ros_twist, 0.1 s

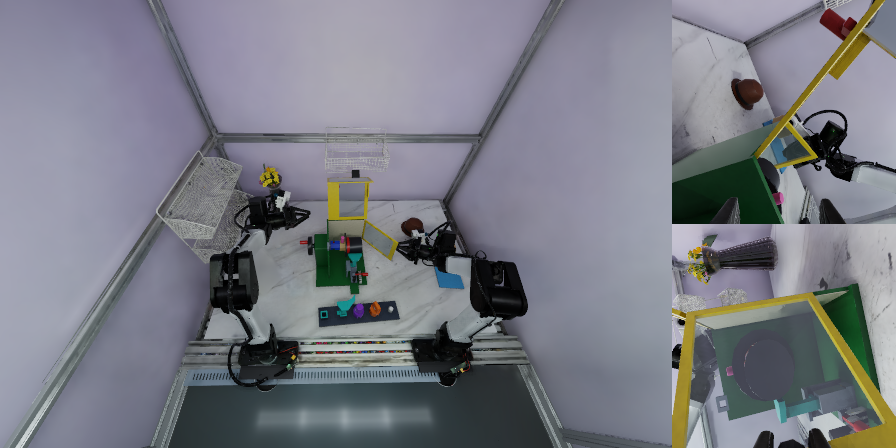R 359 -188 131, 41 88 -24, -18 -18 -97, 15. L 438 183 246, 35 -93 -12, -36 -25 90, 39. Camera -126 80 892, 62 -2 -78, -2 -100 1

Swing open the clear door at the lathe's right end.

right_twist: {linear: {x: 0.078, y: -0.022, z: -0.001}, angular: {x: -0.01, y: 0.07, z: 0.14}}
right_gripper: {position: 0.009}
left_twist: {linear: {x: -0.027, y: 0.031, z: -0.017}, angular: {x: -0.09, y: 0.37, z: 0.13}}
left_gripper: {position: 0.040}
